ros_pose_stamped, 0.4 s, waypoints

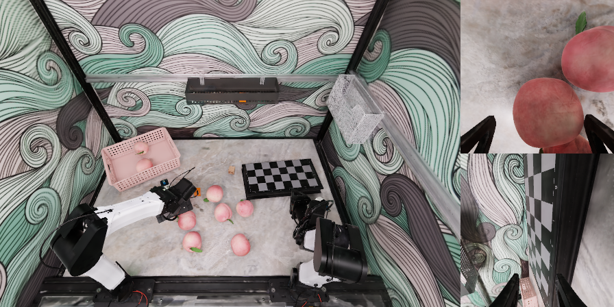R 338 -337 83, 94 9 -33, -32 -3 -95, 37. L 285 168 63, 38 21 -90, 43 -90 -2, 94. Camera -124 -68 902, 65 0 -76, 0 -100 0
right_pose: {position: {x: 0.3379, y: -0.3372, z: 0.0829}, orientation: {x: -0.601, y: 0.549, z: -0.389, w: 0.431}}
right_gripper: {position: 0.0369}
left_pose: {position: {x: 0.2852, y: 0.1682, z: 0.0626}, orientation: {x: -0.951, y: -0.215, z: -0.216, w: 0.061}}
left_gripper: {position: 0.0937}

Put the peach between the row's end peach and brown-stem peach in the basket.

right_gripper: {position: 0.0364}
left_pose: {position: {x: 0.2968, y: 0.1646, z: 0.0276}, orientation: {x: -0.951, y: -0.206, z: -0.222, w: 0.054}}
left_gripper: {position: 0.0946}
